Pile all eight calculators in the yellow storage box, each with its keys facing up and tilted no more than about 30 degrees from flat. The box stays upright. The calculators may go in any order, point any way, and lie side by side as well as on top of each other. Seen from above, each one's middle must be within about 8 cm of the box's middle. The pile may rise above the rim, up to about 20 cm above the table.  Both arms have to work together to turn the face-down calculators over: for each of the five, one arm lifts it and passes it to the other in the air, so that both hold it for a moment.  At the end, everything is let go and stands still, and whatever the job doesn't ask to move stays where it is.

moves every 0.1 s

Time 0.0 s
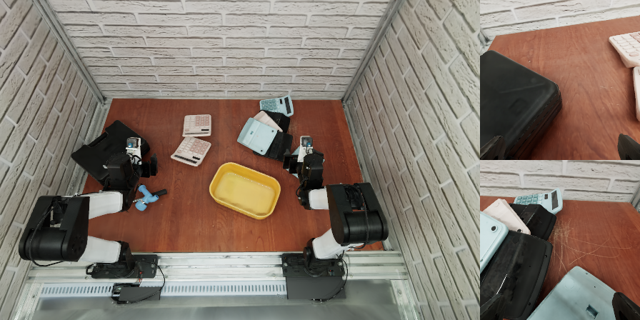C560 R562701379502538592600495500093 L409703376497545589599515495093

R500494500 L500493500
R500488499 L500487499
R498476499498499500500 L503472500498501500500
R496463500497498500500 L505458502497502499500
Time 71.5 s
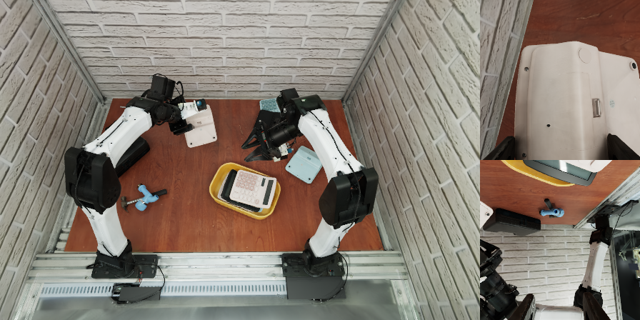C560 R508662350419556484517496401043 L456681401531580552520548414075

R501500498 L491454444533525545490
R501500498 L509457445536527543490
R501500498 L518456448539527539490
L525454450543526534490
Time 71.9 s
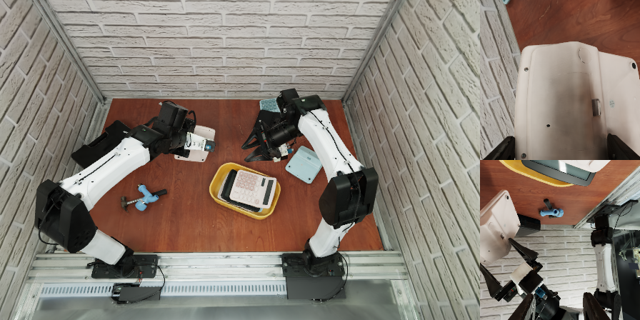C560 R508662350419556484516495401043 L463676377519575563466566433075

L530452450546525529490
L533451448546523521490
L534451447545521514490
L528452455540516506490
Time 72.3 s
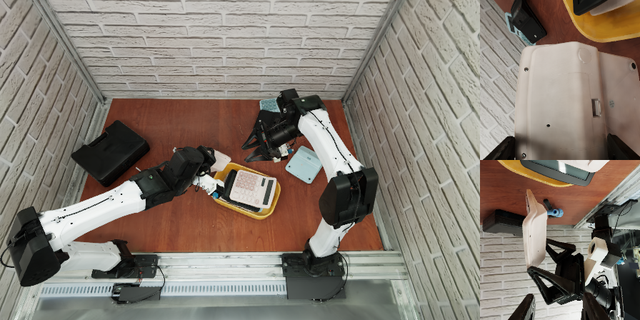C560 R508662350419556483516494401043 L477674353530556577431569477075

L522453463535511500490
L511456482526504495490
L503459494519499493490
L498463504514496491490
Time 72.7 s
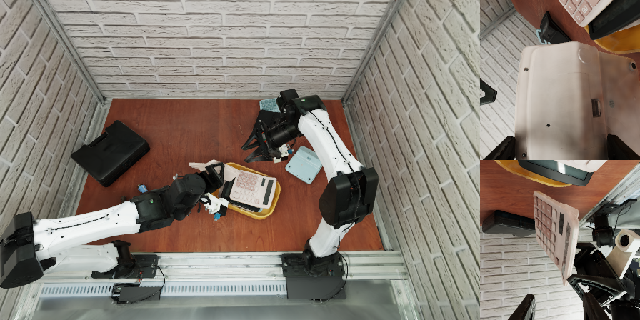C560 R508662350419556483516494401043 L483670343539542582427568500075

L495467506510495491490
L495471505508495492490
L495472504507495492490
L495473504506495492490
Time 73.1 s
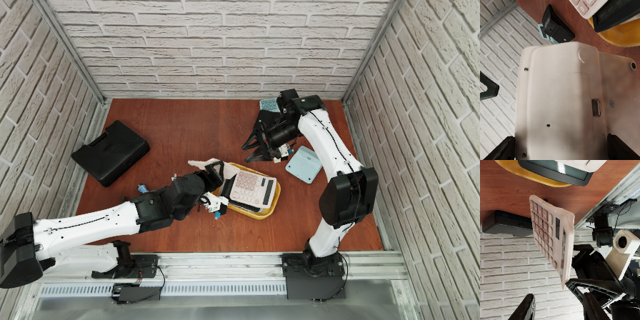C560 R508662350419556483516494401043 L483669344538540584427568501075

L496473504506496492490
L496473504506496492490
L496473504506496492490
L496473504506496492490
L496473504506496492490
L496473504506496492490
L496473504506496491490
L496473504506496491490
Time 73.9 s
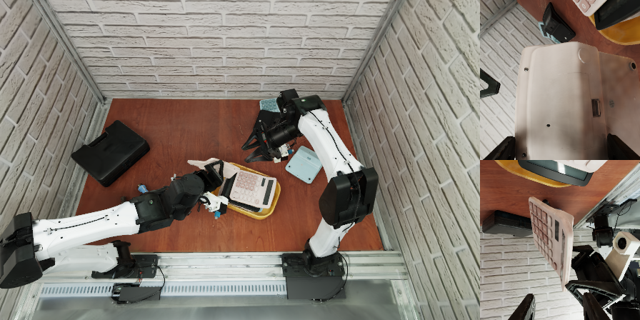C560 R508662350419556483516494401043 L483668344538538584427569502075

L496476503505496492490
L497480503504497494490
L497482502504497494490
L497482502504497494490
L497482502504497494490
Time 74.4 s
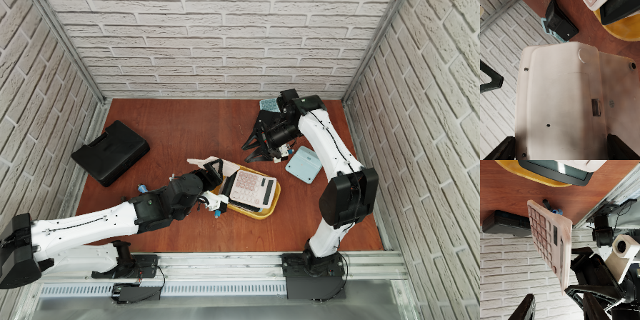C560 R508662350419556483516494401043 L483667344538537585428570502075

L498482502504498494490
L498483502503498495490
L498483502503498495490
L498483502503498495490
L498483502503498495490
L497483502503498495490
L497483502503498495490
L498484502503498495490
L498486502503498495490
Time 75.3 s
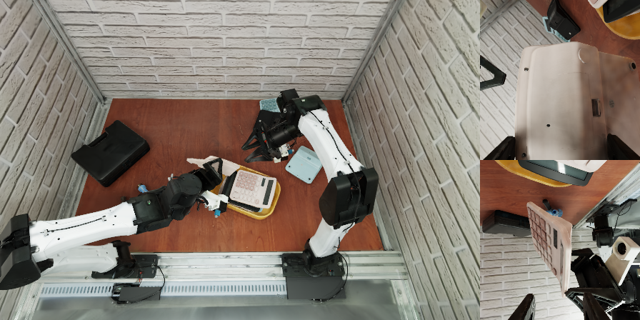C560 R508662350419556483516494401043 L482666344538536585429570502075

L498486502503498496490
L498486502503498496490
L498487502503498496490
L499487502503498496490
R500501501502499500500 L499487502502497496490
R500502501503499501500 L500487503502496496490
R500503502505499501500 L501487503501494497490
R500504503507498502500 L502488504501492498490
